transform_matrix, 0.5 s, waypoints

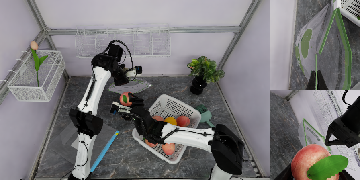R 346 94 243, 91 38 -17, 34 -41 85, 70. L 474 100 256, 37 -37 -85, -93 -11 -36, 1. Camera -113 62 872, 64 -1 -77, -1 -100 0
right matrix: -0.252 0.335 0.908 0.346 0.827 -0.413 0.382 0.094 0.503 0.847 -0.173 0.243; gripper: 0.070
left matrix: -0.038 -0.927 0.373 0.474 -0.921 -0.112 -0.373 0.100 0.388 -0.358 -0.849 0.256; gripper: 0.001

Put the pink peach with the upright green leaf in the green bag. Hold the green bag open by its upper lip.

right matrix: -0.250 0.335 0.909 0.343 0.826 -0.416 0.381 0.094 0.505 0.846 -0.172 0.245; gripper: 0.057
left matrix: -0.036 -0.927 0.374 0.468 -0.921 -0.115 -0.372 0.101 0.388 -0.358 -0.849 0.260; gripper: 0.000
